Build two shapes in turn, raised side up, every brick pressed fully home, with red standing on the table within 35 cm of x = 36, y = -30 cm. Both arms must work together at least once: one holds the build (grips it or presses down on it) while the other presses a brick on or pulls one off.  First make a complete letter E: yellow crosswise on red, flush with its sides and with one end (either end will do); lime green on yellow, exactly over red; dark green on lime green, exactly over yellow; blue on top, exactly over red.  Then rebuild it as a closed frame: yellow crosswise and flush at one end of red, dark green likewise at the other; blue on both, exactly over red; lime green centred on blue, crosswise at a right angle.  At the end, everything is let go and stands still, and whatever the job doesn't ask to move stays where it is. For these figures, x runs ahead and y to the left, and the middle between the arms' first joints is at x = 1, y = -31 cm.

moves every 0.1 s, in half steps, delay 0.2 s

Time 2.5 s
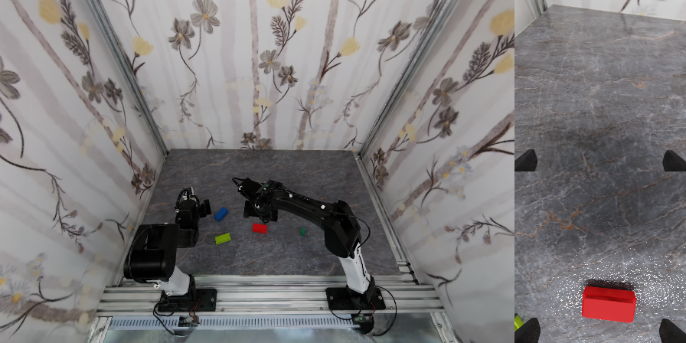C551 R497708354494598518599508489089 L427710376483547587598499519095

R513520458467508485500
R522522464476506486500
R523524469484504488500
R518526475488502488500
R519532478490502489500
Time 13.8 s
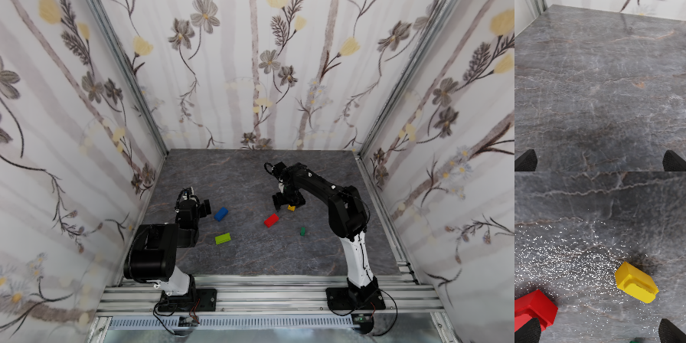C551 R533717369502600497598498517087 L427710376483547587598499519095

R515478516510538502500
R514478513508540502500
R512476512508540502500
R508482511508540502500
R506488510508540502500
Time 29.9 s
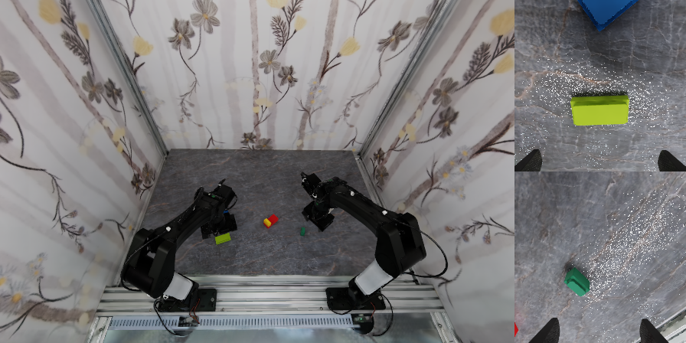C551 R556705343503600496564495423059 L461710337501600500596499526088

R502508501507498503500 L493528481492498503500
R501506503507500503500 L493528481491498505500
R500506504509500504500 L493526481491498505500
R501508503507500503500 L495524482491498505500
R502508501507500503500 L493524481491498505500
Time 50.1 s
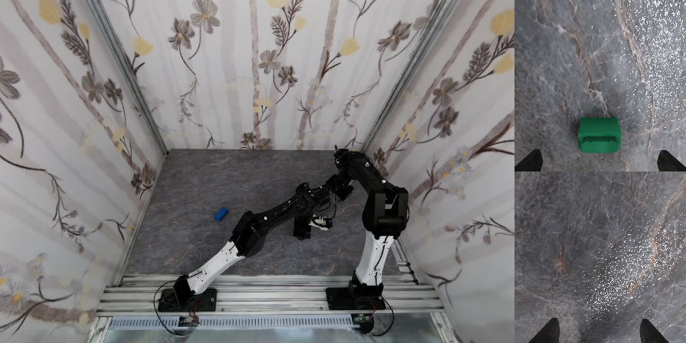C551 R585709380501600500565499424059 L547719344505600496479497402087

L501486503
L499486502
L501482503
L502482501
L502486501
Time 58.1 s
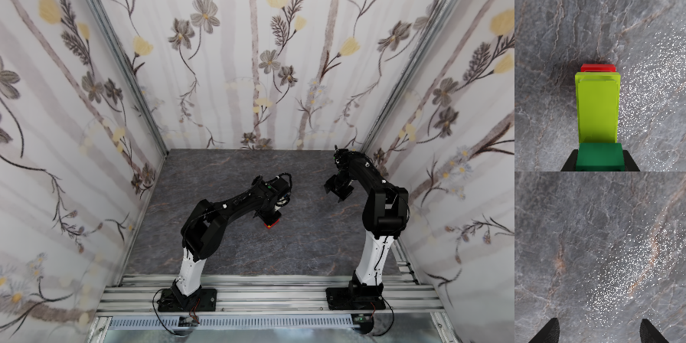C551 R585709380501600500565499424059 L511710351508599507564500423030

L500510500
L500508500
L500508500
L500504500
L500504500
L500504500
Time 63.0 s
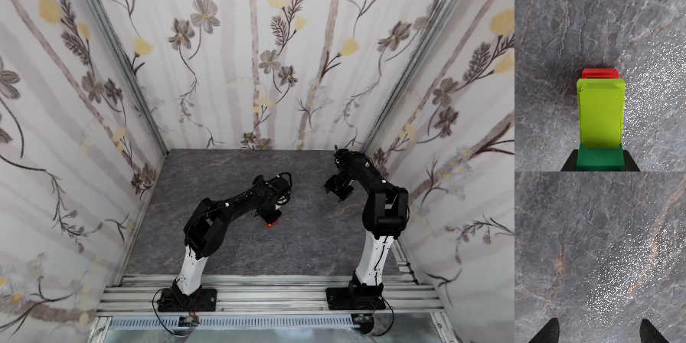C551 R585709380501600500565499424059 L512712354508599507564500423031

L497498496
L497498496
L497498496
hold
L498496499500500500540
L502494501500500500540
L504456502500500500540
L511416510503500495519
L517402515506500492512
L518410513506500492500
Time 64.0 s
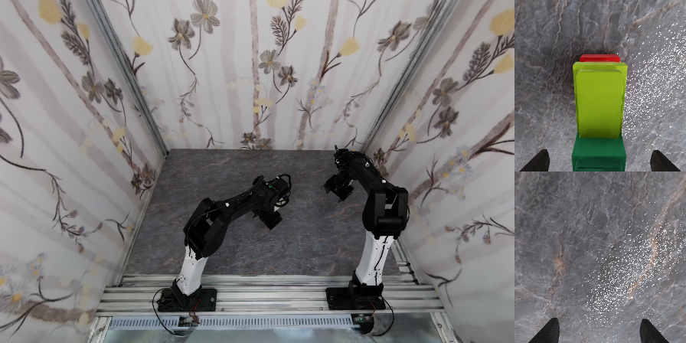C551 R585709380501600500565499424059 L509710352503600504564501423085

L498440508504514495500
L484460510503530499500
L458470518504540500500
L439470526505546498500
L448468526507536494500
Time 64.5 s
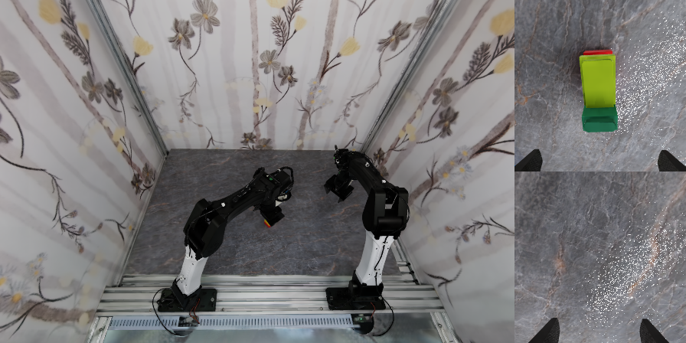C551 R585709380501600500565499424059 L508702352502600503555502417088

L447470528508538493500
L447474528508542493500
L455480525508538493500
L450486532509538491500
L447490532511542490500
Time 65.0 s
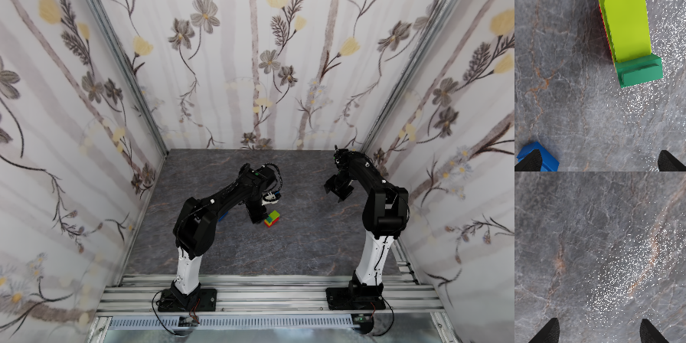C551 R585709380501600500565499424059 L492703355498600500536501407088

L459488531511538490500
L457490535512540488500
L454494540512544488500
L461494535511538490500
L455496539511540490500
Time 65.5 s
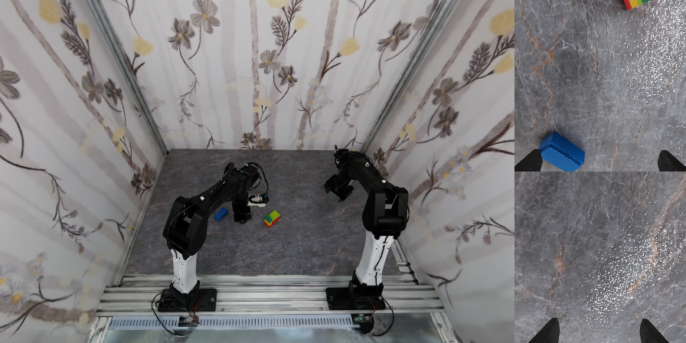C551 R585709380501600500565499424059 L479706356497600498514498401088

L453498540513542491500
L461496537513538491500
L453496538513540491500
L459494540513542491500
L465492537513538491500
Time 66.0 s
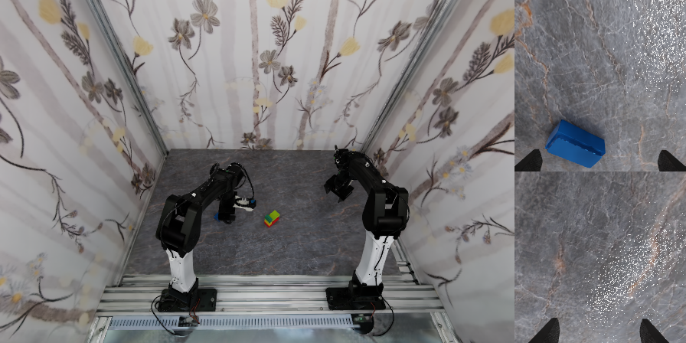C551 R585709380501600500565499424059 L466711359496600496493496400088

L469492536512540493500
L476492533512540494500
L481492531512538494500
L483494527509538495500
L485496526507536494500
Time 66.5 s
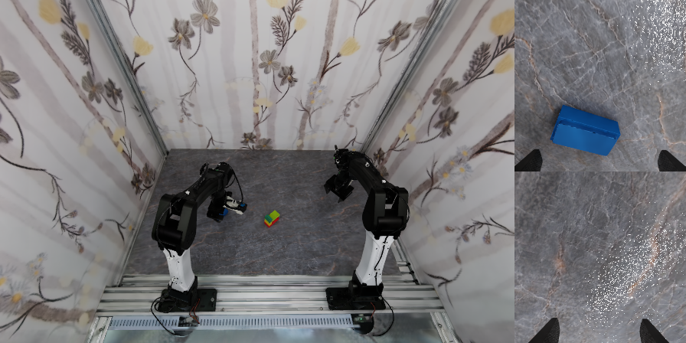C551 R585709380501600500565499424059 L458713361497600497470496405088

L488498525506534496500
L495498524507524494500
L498502523506524496500
L500508522504526495500
L499514522504530497500
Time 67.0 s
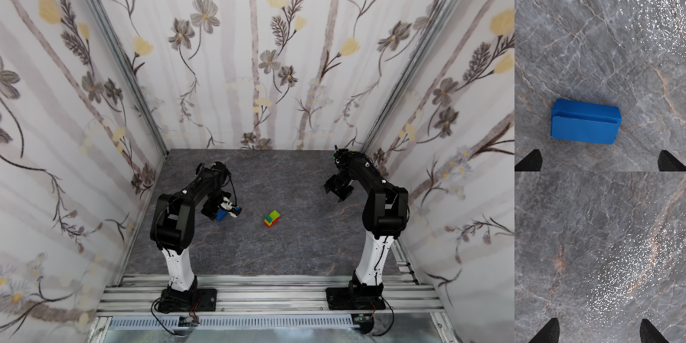C551 R585709380501600500565499424059 L455713362496600498452497412088

L498514519504524497500
L500510518504514497500
L502504519504506495500
L503502521505502494500
L504502520504500495500
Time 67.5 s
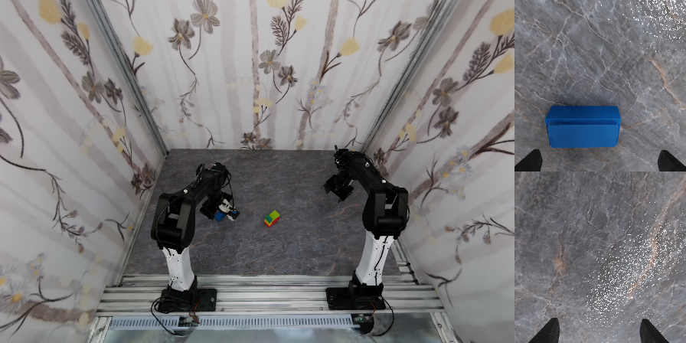C551 R585709380501600500565499424059 L454715362495600498441496419088

L502502519504498495500
L504500515503498495500
L505496513503500495500
L507494512503500495500
L506494510
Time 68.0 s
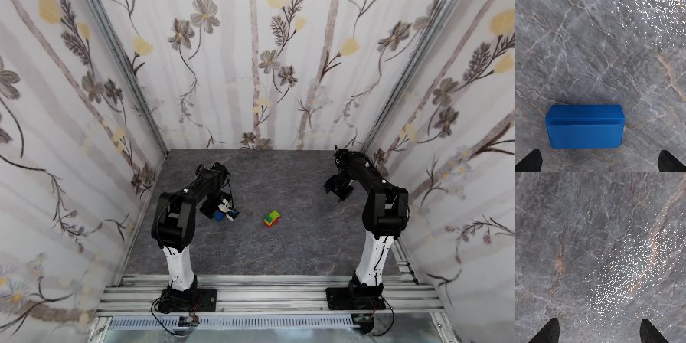C551 R585709380501600500565499424059 L453716363496600499441496419088

L506496505
hold
hold
hold
hold
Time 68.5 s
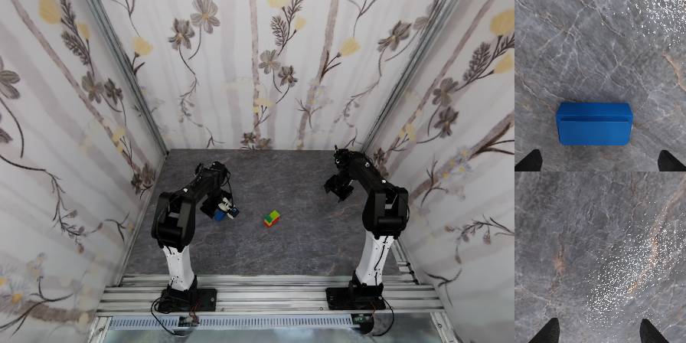C551 R585709380501600500565499424059 L454715365498600500441499420088

hold
L504514500
L508524502
L510530502500502500500
L511530501
L509528495
L508528493
L505528489
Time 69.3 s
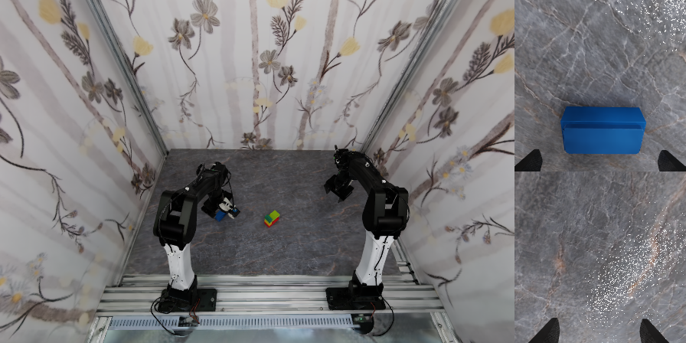C551 R585709380501600500565499424059 L455718366498600501440500420088

L502530490
L503530488
L502524490
L502518490
L502512490
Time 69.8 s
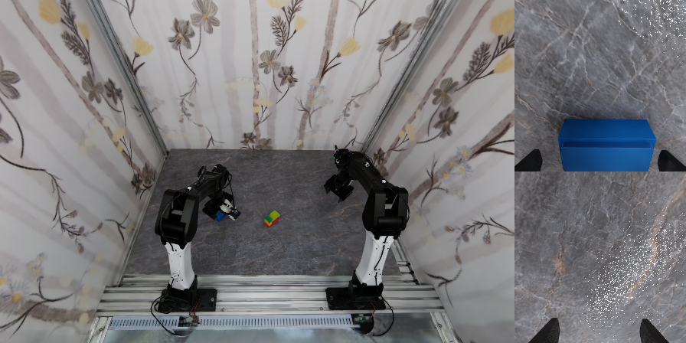C551 R585709380501600500565499424059 L455722366499600501440500420088

L502510487
L502510486
L502508487
L501504494
hold
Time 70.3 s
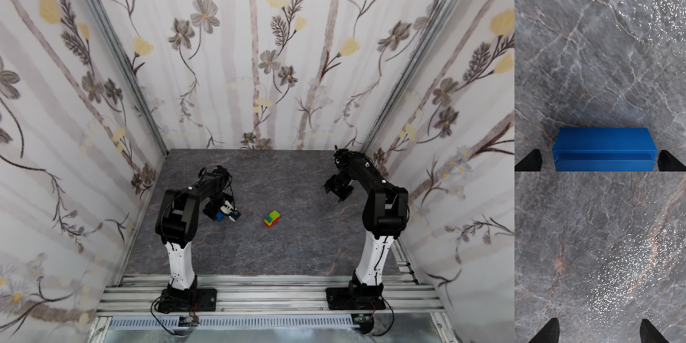C551 R585709380501600500565499424059 L455723365498600500440499420088

hold
hold
L500498500502500501464
L500498500502500501464
L500498500502500501481
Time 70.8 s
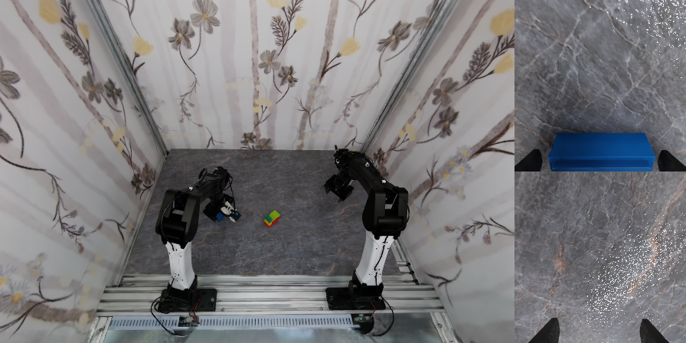C551 R585709380501600500565499424059 L456724365498600500440499420071

L499498502502500501490
L499498502502500501490
L499498502502500501490
L499472502
L499448502
L499438502
L500430504
L498408504503504499490
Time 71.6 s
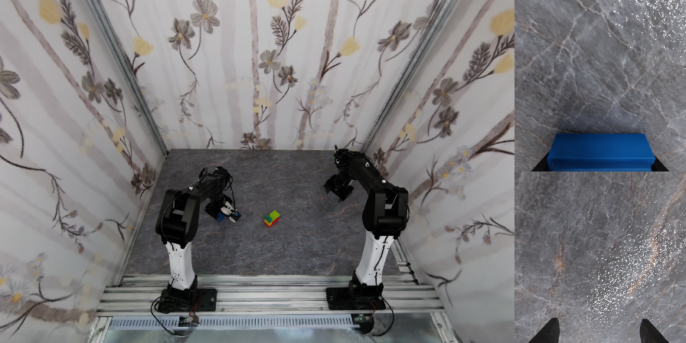C551 R585709380501600500565499424059 L456722365498600499440498420063

L498392499502508501490
L520376494500510500490
L540370486500512500490
L565402475497514501490
L573438468495510502490
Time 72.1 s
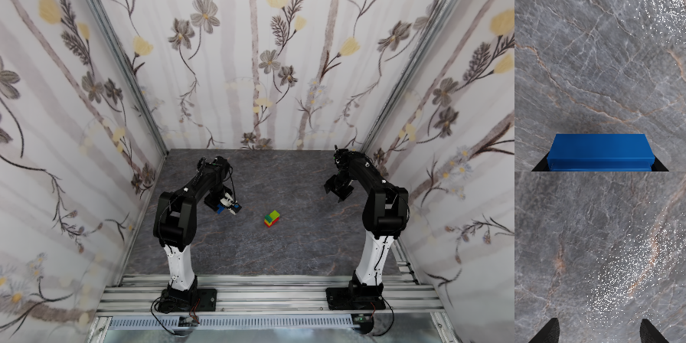C551 R585709380501600500565499424059 L459705368498600503438501422063

L574466466492506503490
L575478473495502502490
L577486483495502502490
L578496486495500502490
L581498488495500502490
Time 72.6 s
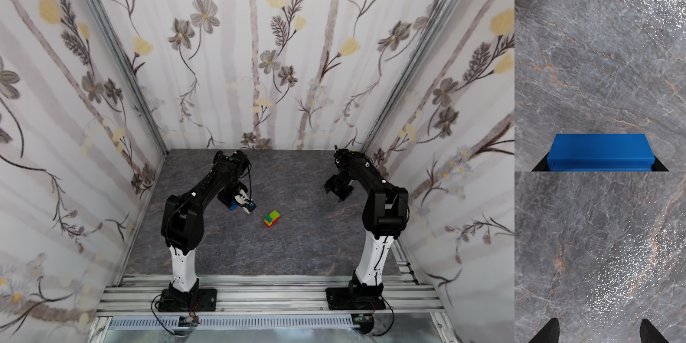C551 R585709380501600500565499424059 L476697363499600503431501428063

L581496488495500502490
L581494488495502502490
L579494487
L578498484495502502490
L571498485
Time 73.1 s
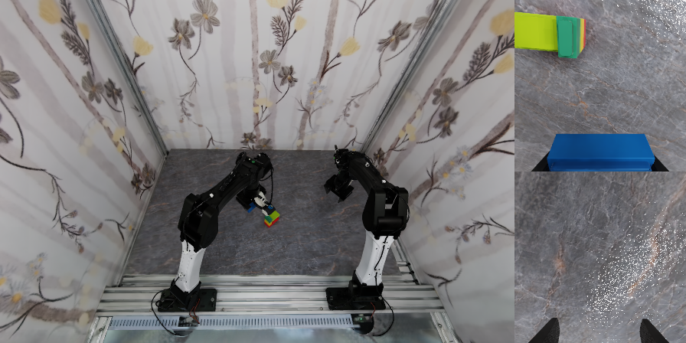C551 R585709380501600500565499424059 L495696361499600503428501431063

L564500486495502502490
L553502487495502502490
L536502490494502504490
L527508490494504504490
L521510492494506504490
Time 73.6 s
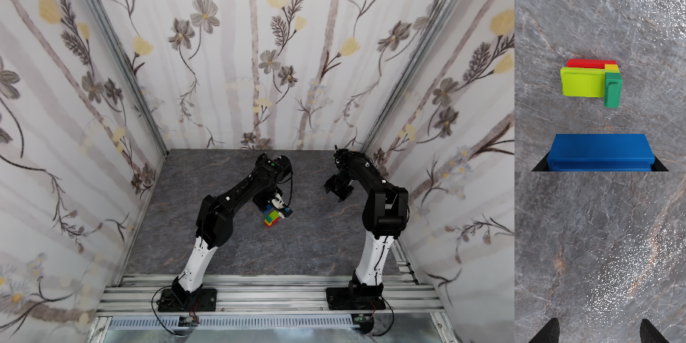C551 R585709380501600500565499424059 L509696359499600503425501434063

L514512493495504502490
L509514495
L504516497
L503522499
L503524499
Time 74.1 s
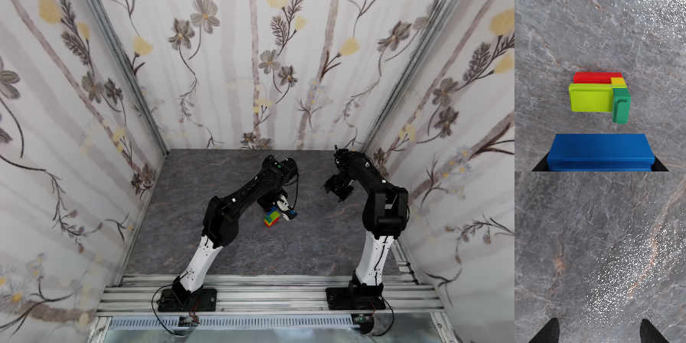C551 R585709380501600500565499424059 L512698358498600502424499435063

L506522501
L508518502
L507510503
L505504503
L505498503
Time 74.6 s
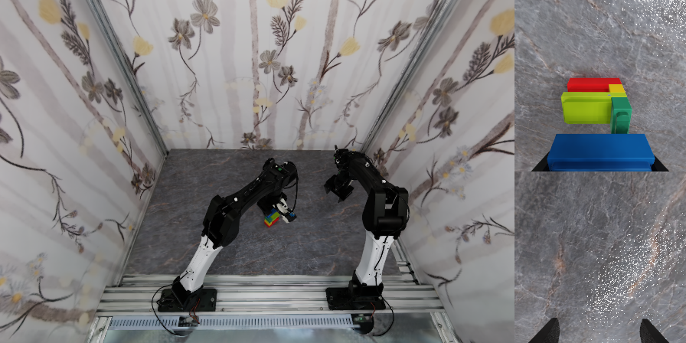C551 R585709380501600500565499424059 L512703358496600501424498435063

L504498502
hold
L502496501
hold
L502496501
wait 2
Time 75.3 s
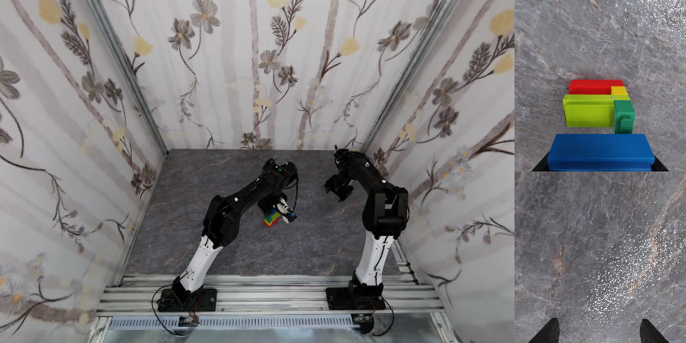C551 R585709380501600500565499424059 L513703358497600501424498435063

hold
hold
hold
hold
hold
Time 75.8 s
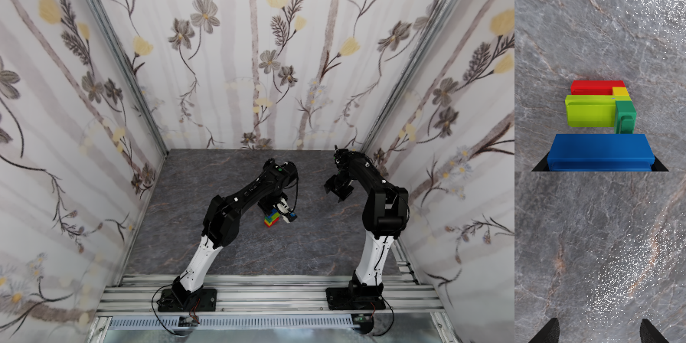C551 R585709380501600500565499424059 L513703358498600501424499435063

hold
L504506495
L508510493
L507512494
L505514494
L504518497
L502520496
L501520498
L501520498
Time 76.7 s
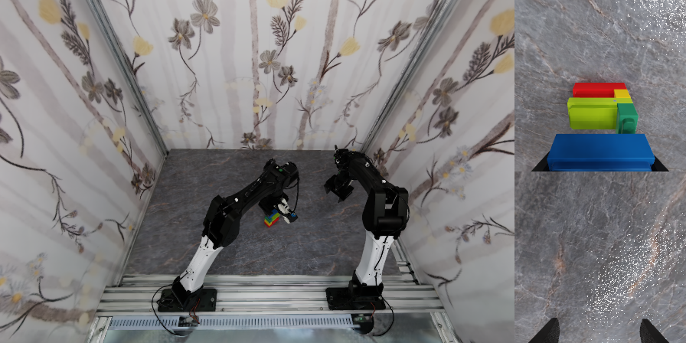C551 R585709380501600500565499424059 L514703358498600501423499436063

L501518498
L501518498
L501516498
L501514498
L500514496
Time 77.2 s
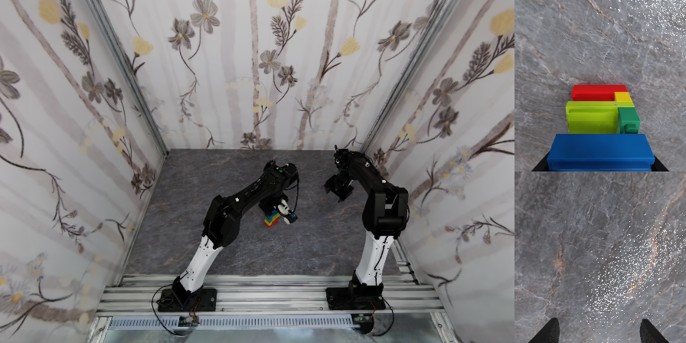C551 R585709380501600500565499424059 L514704358498600501423499436063

L500514496
L500512496
L501508498
L501504498
L500504500
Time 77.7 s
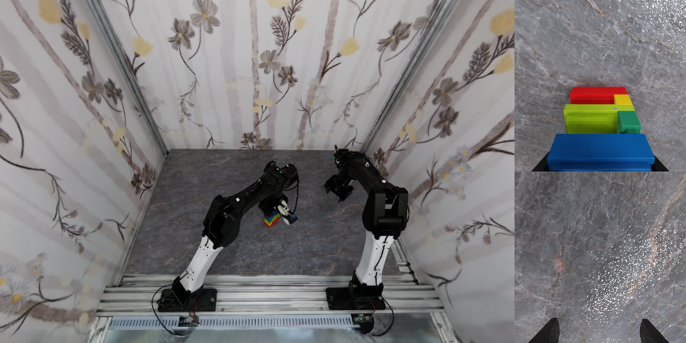C551 R585709380501600500565499424059 L514706358498600501424499436063

hold
hold
hold
hold
hold
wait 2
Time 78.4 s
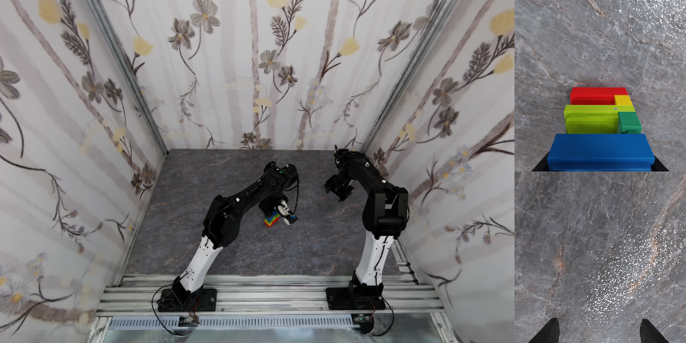C551 R585709380501600500565499424059 L514706358498600501424499435063

hold
L500506500499492502490
L500510500499482502490
L501510498499482502490
L501510498499484502490
L505508494499506502490
L507510490499526502490
L509508491500536500490
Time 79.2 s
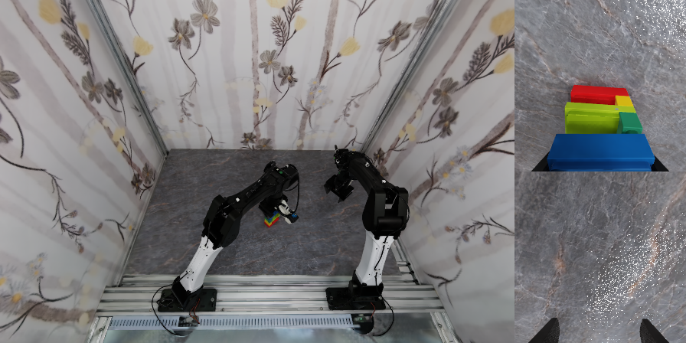C551 R585709380501600500565499424059 L514706358497600501429499430063

L510506489498538499490
L506500492498526499490
L505500494498516499490
L502500496498492499490
L499500497498474499490
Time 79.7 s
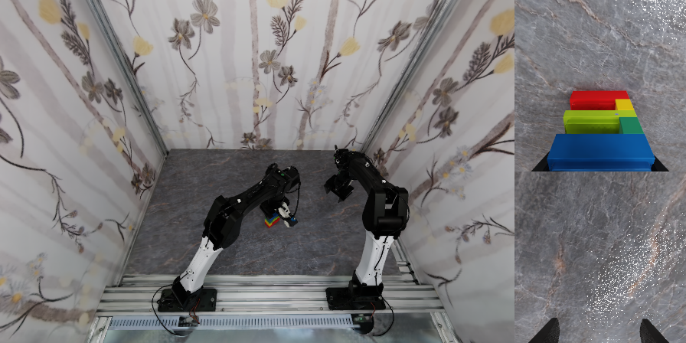C551 R585709380501600500565499424059 L515707357497600502420499440063

L498500499498470499490
L498502499498470499490
L501506498498494499490
L503508495498514499490
L503510495498526499490
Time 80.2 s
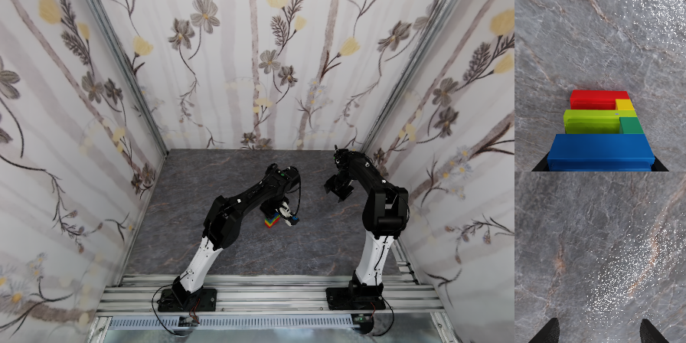C551 R585709380501600500565499424059 L515707356497600502427499431063

L503512495497532501490
L498512499497510501490
L494510504497486501490
L496504505496490503490
L497498507496498503490
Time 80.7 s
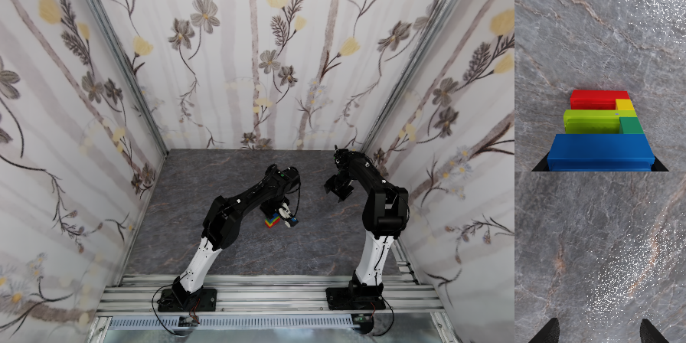C551 R585709380501600500565499424059 L515707356498600503423500437063

L497498505
L497498505
L498498504
L498498504
L498498504
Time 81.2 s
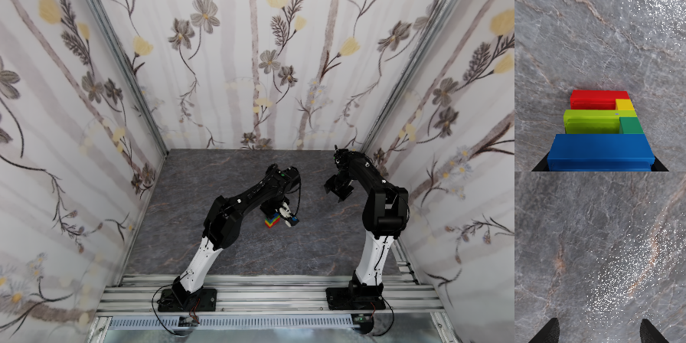C551 R585709380501600500565499424059 L515707356497600502424499435063

L498498504
hold
hold
hold
hold
hold
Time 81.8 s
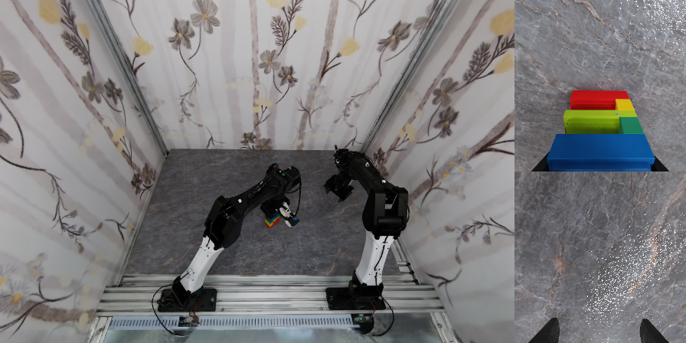C551 R585709380501600500565499424059 L515707356497600501423498436063

hold
hold
hold
L499496502500500500526
L500494500500500500526
L500464500501500498518
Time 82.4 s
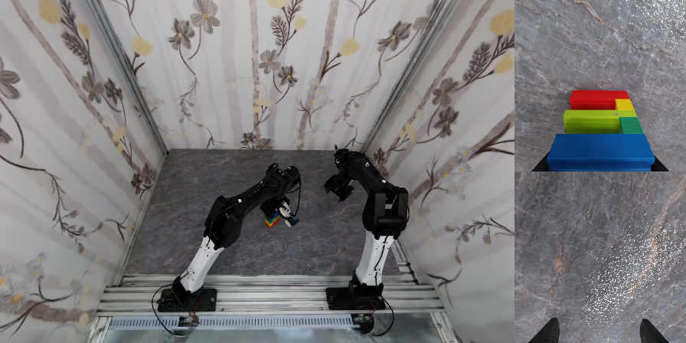C551 R585709380501600500565499424059 L515707357497600501423498436070

L499436497502500496500
L499432497
L494442493502500496500
L488456488501500498500
L491472487506488492500
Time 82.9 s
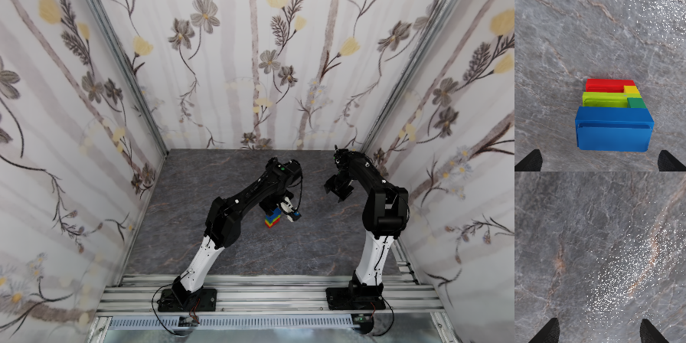C551 R585709380501600500565499424059 L517697358501600505423504436087

L494472493513474482500
L498466495520464472500
L508452506527456462500
L516450514529452456500
L517456515529452454500
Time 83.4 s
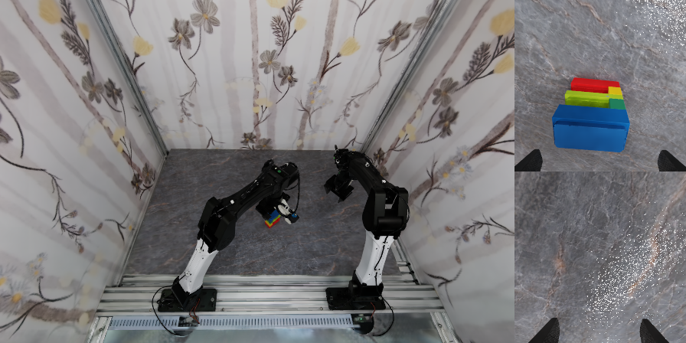C551 R585709380501600500565499424059 L513698354503600506431507428087

L516464514525452452500
L515466511523452451500
L515462511522452449500
L513458510523452447500
L513456510521454446500
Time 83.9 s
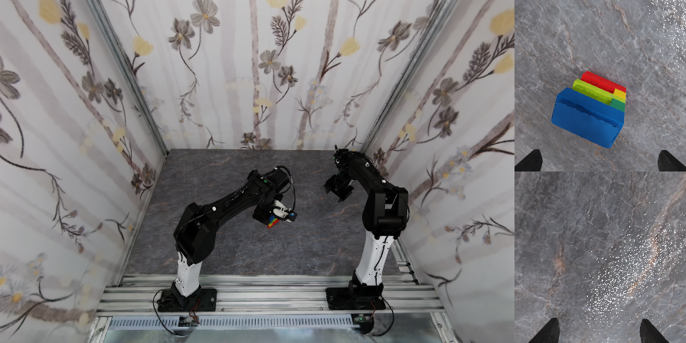C551 R585709380501600500565499424059 L511698352518597518455525414087

L513454510519454445500
L515454511518456442500
L515456511517456441500
L515456511516458439500
L516454514516458439500
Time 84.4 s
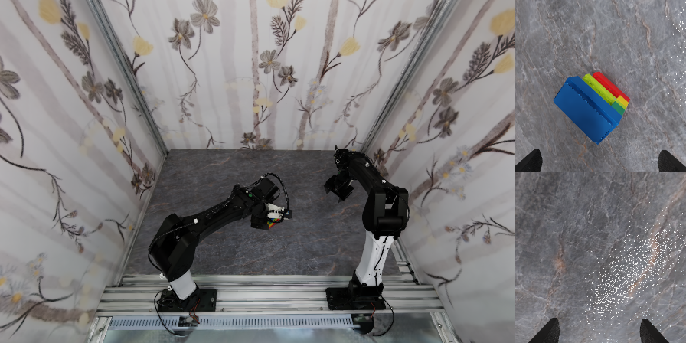C551 R585709380501600500565499424059 L508698350533589530486536408087

R498470499 L516452514514462438500
R496440498 L517450515513464440500
R494430499 L518448517514470447500
R470440488 L518448517512474451500
R445458472 L516448517512476451500
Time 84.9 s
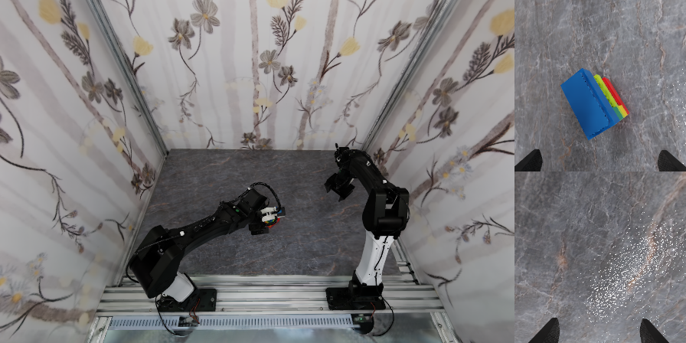C551 R585703381501600502565501424059 L507699349546579540515538409087

R420462462 L512452512512476451500
R438462473 L513452510513482459500
R440464476 L515450511513482459500
R437464479506508501500 L514448513512482457500
R423468475506508501500 L509454509511480454500
